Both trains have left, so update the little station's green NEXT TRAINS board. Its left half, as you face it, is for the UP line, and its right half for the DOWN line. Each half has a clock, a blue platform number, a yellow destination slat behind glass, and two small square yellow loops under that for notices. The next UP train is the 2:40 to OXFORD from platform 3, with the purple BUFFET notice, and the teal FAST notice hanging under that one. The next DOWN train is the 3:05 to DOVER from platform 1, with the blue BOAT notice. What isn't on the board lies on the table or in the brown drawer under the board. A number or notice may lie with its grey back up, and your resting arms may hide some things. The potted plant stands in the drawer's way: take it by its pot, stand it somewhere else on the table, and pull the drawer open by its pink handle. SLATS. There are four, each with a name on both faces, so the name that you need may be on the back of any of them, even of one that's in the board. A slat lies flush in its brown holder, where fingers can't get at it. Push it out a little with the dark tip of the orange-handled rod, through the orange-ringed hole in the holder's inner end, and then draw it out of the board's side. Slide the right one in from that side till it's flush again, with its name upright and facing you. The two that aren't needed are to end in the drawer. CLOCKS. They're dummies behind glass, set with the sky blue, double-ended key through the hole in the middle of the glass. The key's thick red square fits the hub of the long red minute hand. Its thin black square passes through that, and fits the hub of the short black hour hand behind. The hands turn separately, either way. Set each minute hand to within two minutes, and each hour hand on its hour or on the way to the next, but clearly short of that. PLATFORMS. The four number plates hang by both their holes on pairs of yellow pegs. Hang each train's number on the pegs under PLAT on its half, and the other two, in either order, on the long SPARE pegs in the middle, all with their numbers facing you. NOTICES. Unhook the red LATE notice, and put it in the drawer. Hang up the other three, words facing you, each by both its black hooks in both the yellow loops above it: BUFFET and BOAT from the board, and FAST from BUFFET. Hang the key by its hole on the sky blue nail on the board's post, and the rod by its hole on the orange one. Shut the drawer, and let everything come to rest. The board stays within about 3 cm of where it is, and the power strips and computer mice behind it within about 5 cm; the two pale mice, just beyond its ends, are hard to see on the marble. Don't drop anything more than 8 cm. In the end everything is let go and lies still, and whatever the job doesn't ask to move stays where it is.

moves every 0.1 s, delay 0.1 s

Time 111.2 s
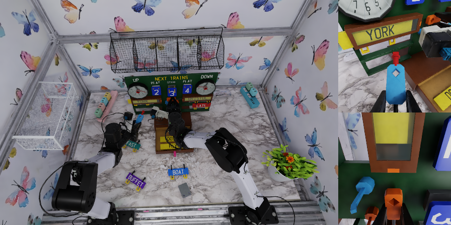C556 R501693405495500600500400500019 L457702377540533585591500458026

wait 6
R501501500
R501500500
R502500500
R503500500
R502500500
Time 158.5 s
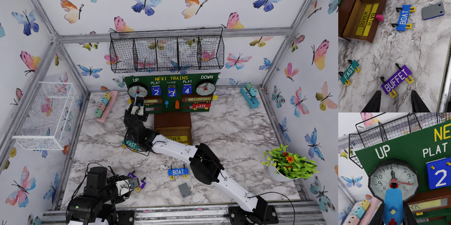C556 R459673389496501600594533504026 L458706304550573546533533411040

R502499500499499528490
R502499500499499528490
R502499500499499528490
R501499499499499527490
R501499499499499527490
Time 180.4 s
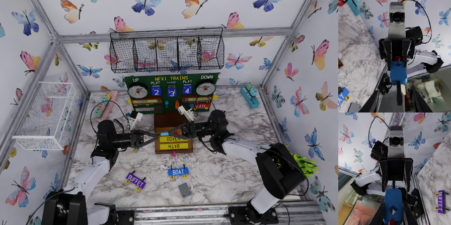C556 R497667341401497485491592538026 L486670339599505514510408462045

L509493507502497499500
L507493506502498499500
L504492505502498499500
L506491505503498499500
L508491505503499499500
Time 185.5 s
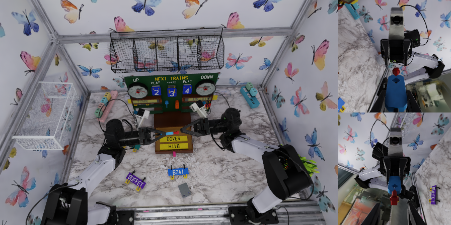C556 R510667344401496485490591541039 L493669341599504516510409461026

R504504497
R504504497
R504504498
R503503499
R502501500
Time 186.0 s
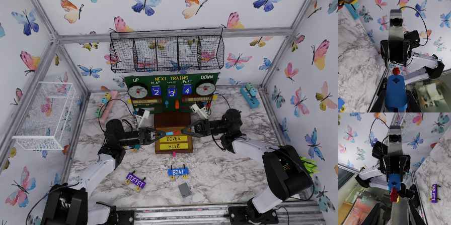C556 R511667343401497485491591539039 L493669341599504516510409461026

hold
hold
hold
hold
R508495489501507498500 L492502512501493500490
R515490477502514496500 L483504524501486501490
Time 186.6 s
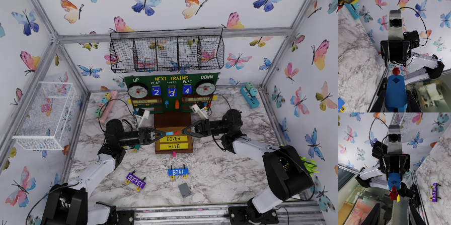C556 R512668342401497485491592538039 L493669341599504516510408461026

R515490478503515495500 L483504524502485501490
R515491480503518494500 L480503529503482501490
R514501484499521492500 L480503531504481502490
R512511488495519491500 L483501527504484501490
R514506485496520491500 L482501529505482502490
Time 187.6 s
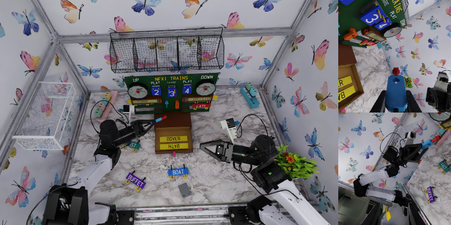C556 R526653319403503524515586549039 L481671358584506553528410467026

R511511497495515492500 L480504529504480502490
R507509508496510494500 L479505532504478502490
R502511512495507494500 L477507534504475502490
R501505508498504496500 L475507535504473502490
R500501505499502497500 L475505533504473502490
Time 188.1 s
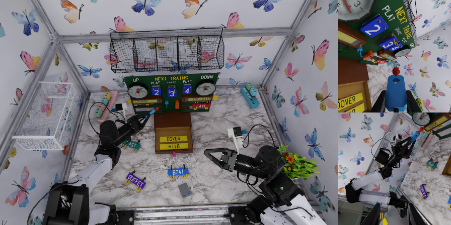C556 R529656316408510537526587542039 L473672368568506573537411473026

R499498504 L476503531504472502490
R499498503 L482502522504480501490
R499498502 L483502520503479501490
L483502519503480501490
L486503516503482501490
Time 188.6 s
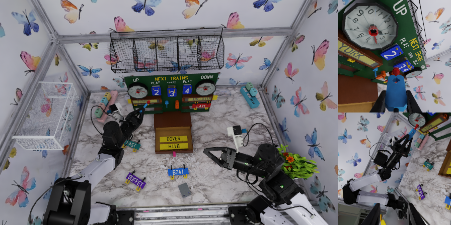C556 R529656318409513538529586541039 L466673375545504589544412482026

L486504515502482501490
L486503514502482501490
L487503513502482501490
L489502511502486501490
L489502511502484501490
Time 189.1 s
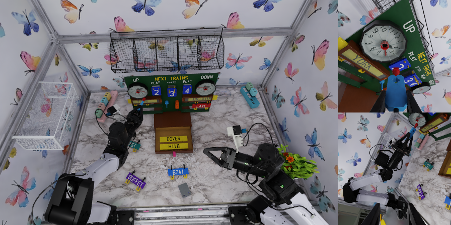C556 R529656318408513538529586542039 L463674378528503596547413489026

L488500511503481501490
L491500510503483501490
L491499509503479501490
L491497509504476500490
L493495508504481500490
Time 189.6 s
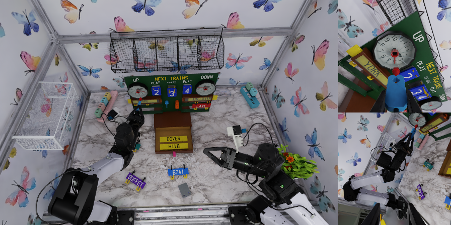C556 R529656318408513538529586542039 L460677380507503600549413499026

L492493507503487500490
L492492506503492500490
L494492506503495501490
L497492506503497501490
L499493506502498501490
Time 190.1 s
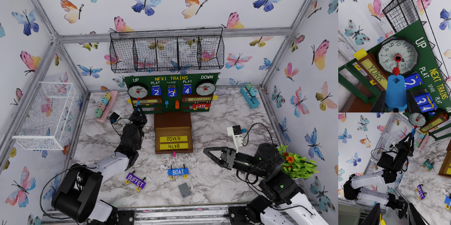C556 R529656318408513538529586542039 L460676380495502600549413504026

L500496506
L500500504
L500503502
L499502501
hold
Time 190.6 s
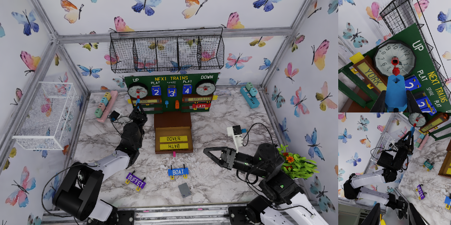C556 R529656318408513538529586542039 L460675381494500600550413503026

hold
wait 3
L499501504500499500490
L498500507
L498501510501498500490
L498500509
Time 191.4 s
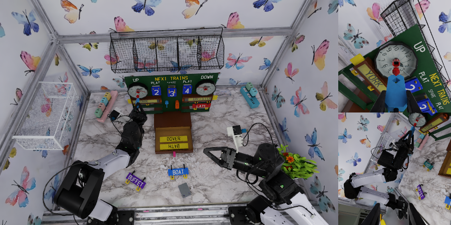C556 R529656318408513538529586542039 L459675383493500600550414504026

L499500507
L499498506
L499497506
L500498505
L500499503
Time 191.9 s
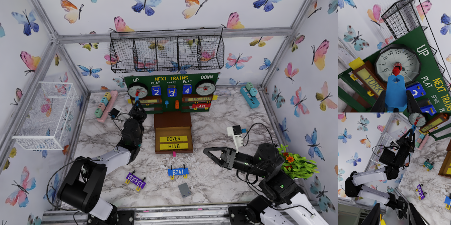C556 R529656318408513538529586542039 L458676385491500600550414504026

L501499502
L501499502
L501499502
hold
hold
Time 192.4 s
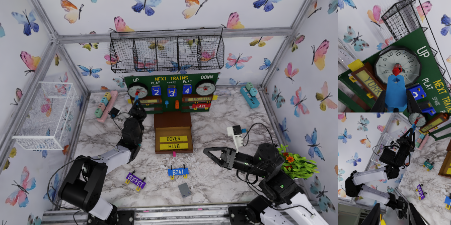C556 R529656318408513538529586542039 L457675386491500600550414504026

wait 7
L502500500
L504500499
L503500499
L503500499
L502500499
L502500499
L502500499
hold
L502500500
L503500499
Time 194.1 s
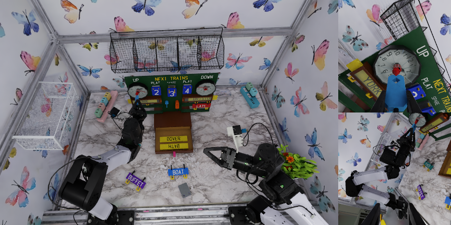C556 R529656318408512538529586542039 L458675387491499600550413504026

L503500499
hold
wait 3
L498501502
L497501504
L498501506
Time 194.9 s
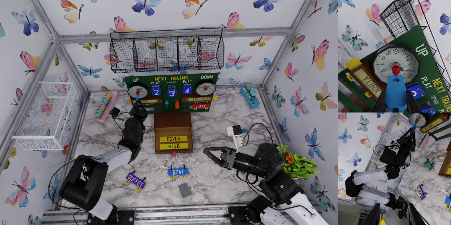C556 R529656318408512538529586542039 L459675387491499600550413504026

L500501506
L499500507
L498500506
L498501505
L499501504
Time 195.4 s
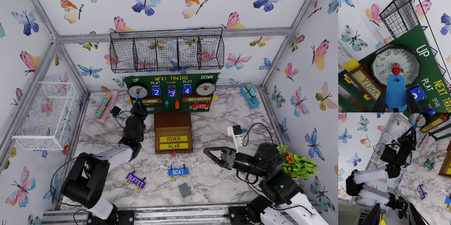C556 R529656318408512538529586542039 L459675389491499600550413504026

L499501502
L499501502
L499501501
hold
hold
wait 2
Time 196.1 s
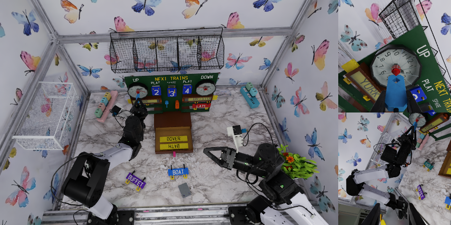C556 R529656318408512538529586542039 L459675389491499600550413504026

hold
hold
L499500500500500508490
L499501501500500516490
L499501500500500523490
L499501500500500526490
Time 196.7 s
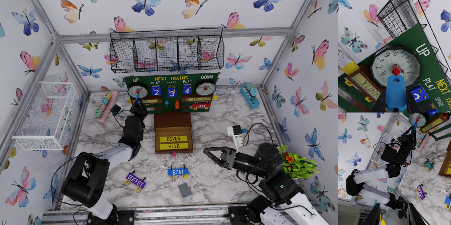C556 R529656318408512538529586542039 L459675389492499600557418504026

L499501500500500528490
L499501500500500529490
L499501500500500530490
L499501500500500530490
L499501500500500530490
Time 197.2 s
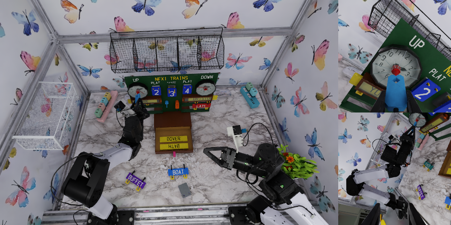C556 R529656318408512538529586542039 L459675389492499600580441506026

L499501500500500530490
L499501500500501531490
L499501500501501531490
L499501500501501530490
L499501500501501530490
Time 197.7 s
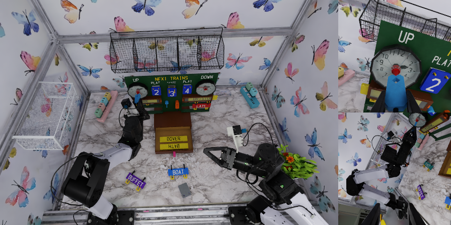C556 R529656318408512538529586542039 L459674389492498600596474507026

L499500500500501530490
L499500500500501530490
L499500500500501530490
L499500500500501530490
L499500500500501530490
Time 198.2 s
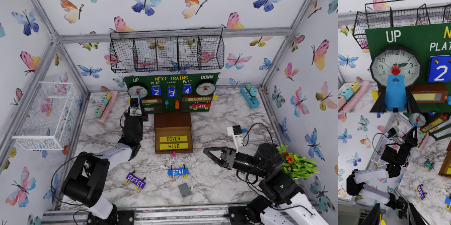C556 R529656318408512538529586542039 L459674389493497600599509507026

L499500500500501530490
L499500499500501530490
L499500499500501530490
L499500499500501530490
L499500499500501530490
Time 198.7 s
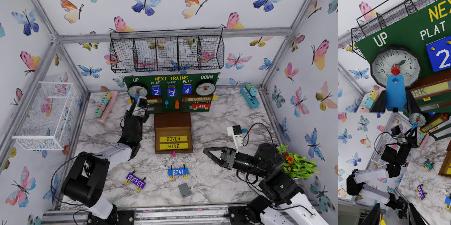C556 R529656318408512538529586542039 L459674389494497600590544506026

L499500499500501529490
L499500499500501529490
L499500499499502529490
L499500499499502530490
L499500499499502530490
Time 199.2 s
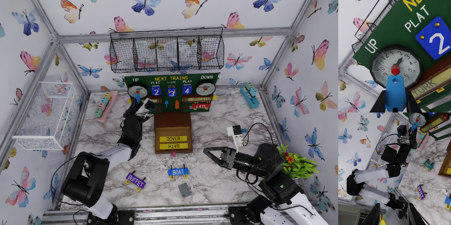C556 R529656318408512538529586542039 L459673390495497600569573505026

L500500498499501530490
L500500498499501521490
L500500498499501513490
L500500498499502506490
L500500498499502503490
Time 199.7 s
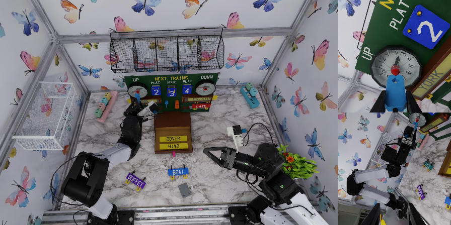C556 R529656318408512538529586542039 L459673390496497600546589504026

hold
hold
hold
hold
hold
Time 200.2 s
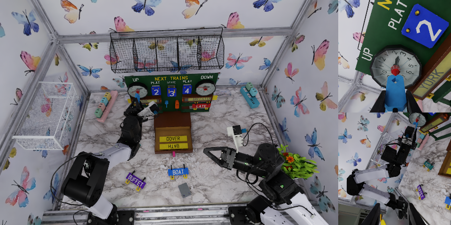C556 R529656318409512538529586542039 L459673390496497600544590504026

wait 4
R513508504500507497500 L499500496499502497490
R526515509499514494500 L498500495499503495490
R525516508499513494500 L498500494499503495490
R530524510497516492500 L500500489499503495490
R533531511495517490500 L501501484499502496490
R527533511494515491500 L501501484499502496490
R530535510494516490500 L505500477499501493490
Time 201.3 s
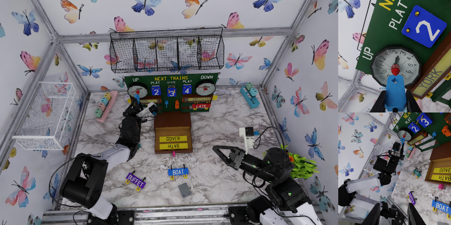C556 R540657321418515555540584537039 L459674388498498600545589503026

R532537509494517489500 L509500471499500489490
R528531508495514491500 L508500474499500489490
R530533509494516490500 L512498480500499483490
R533535509494517490500 L514498487500498478490
R528531507494514491500 L510500489499497480490
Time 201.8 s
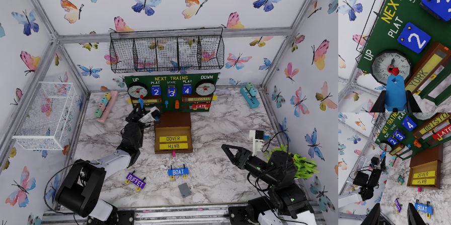C556 R550664325432523570553581526039 L464673382501498600554584501026

R531532507494515491500 L514500490499498478490
R533533508494516490500 L515500492499497475490
R527529506495513492500 L512499494500497479490
R530530506495515491500 L515499495500497477490
R532531507495516491500 L517500495500497475490
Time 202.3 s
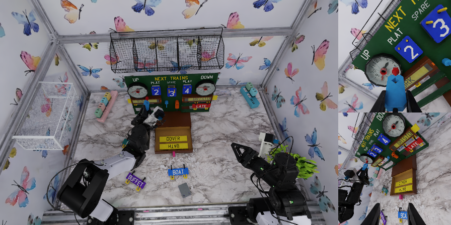C556 R562671330450530581564576511039 L471674379501498600571570501026

R527527505496514492500 L513498496500497478490
R531529507495516491500 L516497495500498476490
R534530507495518491500 L517496495500497474490
R529526506496514492500 L513497496500497478490
R520519503497510494500 L516500496500498477490
